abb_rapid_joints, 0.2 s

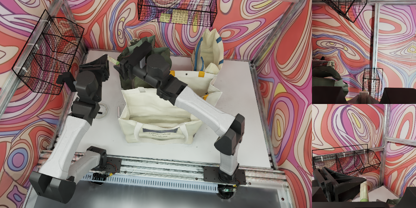R joints 57 111 114 -2 -2 0, 319 206 393, 51 86 2, 86 -51 0, 45. L joints -10 52 54 -4 -22 -90, 350 269 384, 98 21 -3, 3 0 100, 15. Camera -155 27 961, 48 3 -88, 9 -100 1
T_ROB_R: MoveAbsJ [57.0,111.2,113.8,-1.6,-2.4,0.1], vmax, fine, tool0;
T_ROB_R: g_MoveTo 45.0;
T_ROB_L: MoveAbsJ [-9.9,52.4,54.2,-3.7,-22.0,-90.1], vmax, fine, tool0;
T_ROB_L: g_MoveTo 14.9;

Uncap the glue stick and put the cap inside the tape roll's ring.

T_ROB_R: MoveAbsJ [56.9,114.8,118.8,-5.3,-3.1,-0.1], vmax, fine, tool0;
T_ROB_R: g_MoveTo 46.0;
T_ROB_L: g_MoveTo 0.0;
